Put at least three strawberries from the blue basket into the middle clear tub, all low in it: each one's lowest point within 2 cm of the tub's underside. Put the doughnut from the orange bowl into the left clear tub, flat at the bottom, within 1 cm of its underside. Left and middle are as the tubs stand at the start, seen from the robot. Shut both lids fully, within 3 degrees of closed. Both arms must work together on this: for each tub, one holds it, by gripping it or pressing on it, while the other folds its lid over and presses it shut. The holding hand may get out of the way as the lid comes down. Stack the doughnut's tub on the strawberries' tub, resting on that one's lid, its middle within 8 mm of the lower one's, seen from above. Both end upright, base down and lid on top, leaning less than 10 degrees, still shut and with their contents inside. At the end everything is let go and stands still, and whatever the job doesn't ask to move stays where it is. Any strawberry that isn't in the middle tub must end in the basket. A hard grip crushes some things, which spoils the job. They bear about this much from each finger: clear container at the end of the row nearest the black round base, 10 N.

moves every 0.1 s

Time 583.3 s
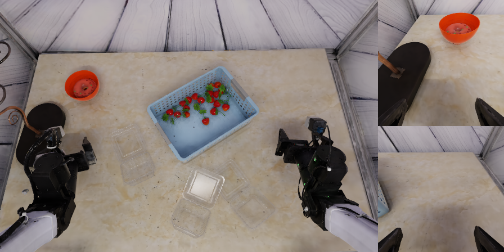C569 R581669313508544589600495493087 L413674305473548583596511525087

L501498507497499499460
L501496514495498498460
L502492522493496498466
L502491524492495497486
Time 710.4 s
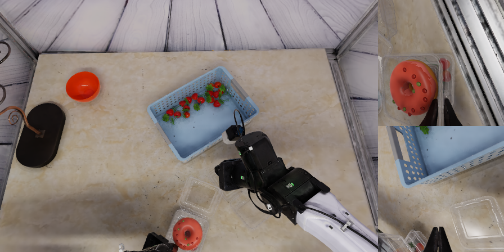C569 R520663283452583529588543523000 L494674234549585517465537414006

L502497499
L502497500
L501497500
L501497500
L501497500
L501498500
hold
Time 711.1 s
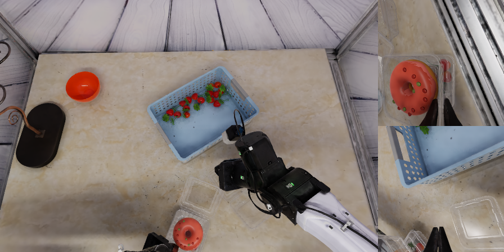C569 R520663283452583529588543523000 L494673234550585517465538414006

hold
L501502500
L500505500
L500506501
L499508500
L497511500
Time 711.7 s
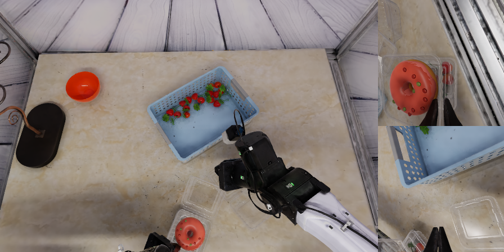C569 R520663283452583529588543523000 L495673234552583518466539415006

L496514499
L495516499499500503500
L495515499499500503500
L495513499499500503500
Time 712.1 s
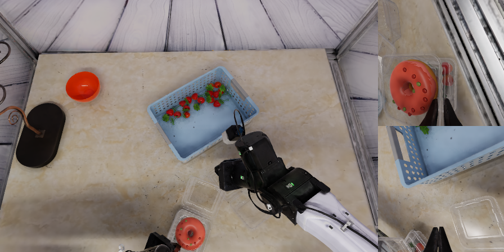C569 R520663283452583529588543523000 L495674234552583518466539415006

L495511499499500503500
L495511499499500503500
L494511499499500503500
L494511499499500503500
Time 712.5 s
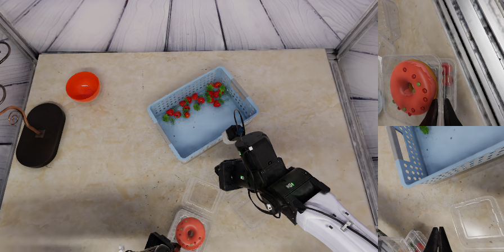C569 R520663283452583529588543523000 L495675234552584518466539415006

L495510499499500503500
L497506499
L499502500
hold
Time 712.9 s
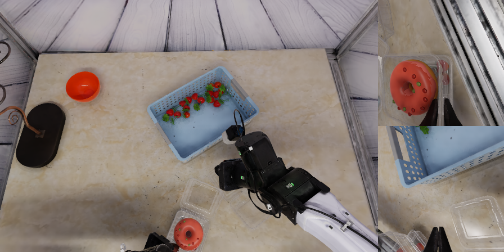C569 R520663283452583529588543523000 L494677234550585517465538414006

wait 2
R497500492
R493501484
R491500478
R488494476
